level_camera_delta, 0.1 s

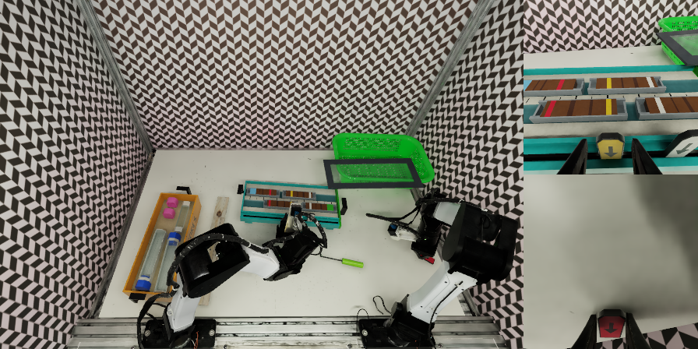R 555 869 368, 24 96 -14, 57 -3 82, 21. L 106 775 451, 9 28 95, 100 2 -9, 36. Camera 883, 0 77 63, 100 -1 0

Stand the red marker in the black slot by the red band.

R498493497499500502487 L501495499501499498501
